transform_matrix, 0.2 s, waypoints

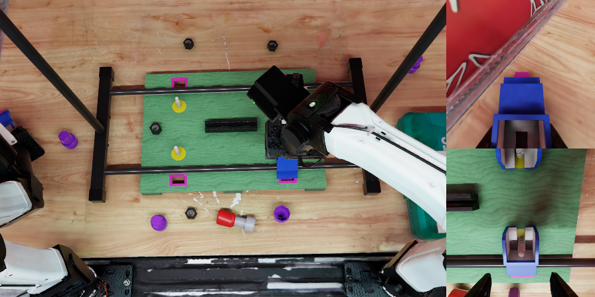R 246 -104 103, 16 1 -99, -1 -100 -1, 57. L 307 487 25, 69 47 -55, 56 -83 -1, 42. Camera -7 3 846, 32 3 -95, -1 -100 -3
right matrix: 0.986 -0.010 0.165 0.246 -0.011 -1.000 0.006 -0.104 0.165 -0.008 -0.986 0.103; gripper: 0.057
left matrix: 0.460 0.560 0.689 0.307 0.303 -0.828 0.471 0.487 0.835 -0.009 -0.551 0.025; gripper: 0.042

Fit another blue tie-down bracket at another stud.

right matrix: 0.986 -0.009 0.166 0.245 -0.011 -1.000 0.007 -0.105 0.166 -0.008 -0.986 0.103
left matrix: 0.573 0.538 0.618 0.284 0.322 -0.842 0.433 0.469 0.753 -0.049 -0.656 0.042; gripper: 0.030
